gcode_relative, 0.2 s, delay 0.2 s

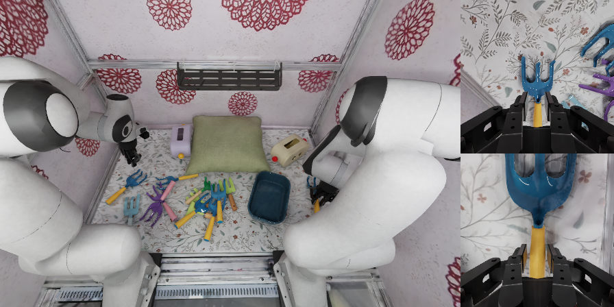R 260 -456 32, -18 10 -98, -21 -98 -6, 28. L 426 401 129, -14 17 -97, -58 -81 -5, 23. Camera -129 -35 868, 63 -2 -78, -2 -100 1

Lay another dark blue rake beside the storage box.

T1 G91 G1 X-0.9 Y-0.5 Z-0.3 A0.0 B0.0 C0.0 S34.0
T2 G91 G1 X0.0 Y0.0 Z0.0 A0.0 B0.0 C0.0 S22.4
